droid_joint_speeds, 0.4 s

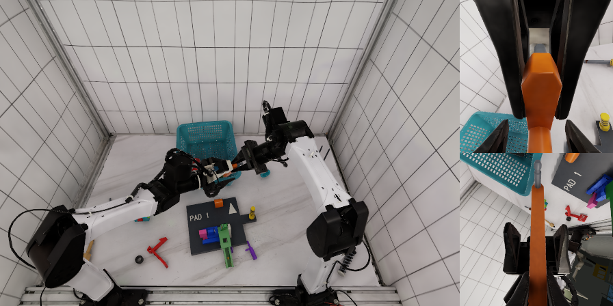R joints 16 101 106 -74 -50 83, 322 -75 295, -1 80 -60, -83 -34 -44, 16. L joints -41 91 60 14 18 33, 341 -56 247, 49 -83 -28, -83 -34 -43, 57. Camera -123 -60 886, 65 0 -76, 0 -100 0

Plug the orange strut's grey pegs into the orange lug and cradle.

[0.00, 0.00, 0.00, 0.00, 0.00, 0.00, 1.00, -0.01, -0.01, -0.01, 0.00, 0.00, 0.00, 0.95]
